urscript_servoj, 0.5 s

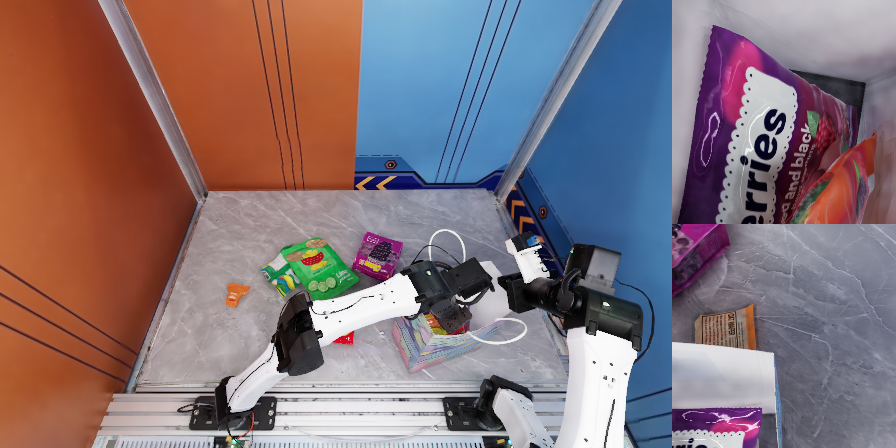R joints -23 50 67 -71 -26 -30, 212 -314 263, 66 19 -72, 28 -96 0, 2. L joints -71 131 134 -64 -2 -9, 183 -214 166, 20 -43 -88, -88 -47 3, 30. Camera -138 51 879, 64 1 -77, 0 -100 -1
servoj([-0.3945, 0.8689, 1.1723, -1.2380, -0.4506, -0.5302]) # right
rq_move(249) # right
servoj([-1.2414, 2.2850, 2.3301, -1.1173, -0.0370, -0.1548]) # left
rq_move(171) # left

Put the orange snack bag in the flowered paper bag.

rq_move(255) # right
servoj([-1.2406, 2.2388, 2.3714, -1.0856, -0.0270, -0.1467]) # left
